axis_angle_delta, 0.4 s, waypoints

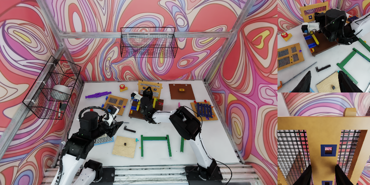R 502 -18 170, 97 -23 -1, 1 -1 100, 40. L 216 172 263, 66 -56 -50, -65 -76 1, 45. Camera -119 63 905, 63 -1 -77, -2 -100 -1

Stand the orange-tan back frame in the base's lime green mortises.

right position: -0.1 0.1 -0.3; rotation: -0.93 -0.32 -0.18 0.6; gripper: 0.0
left position: 0.0 0.0 0.1; rotation: 0.05 0.09 -0.99 0.3; gripper: 4.5
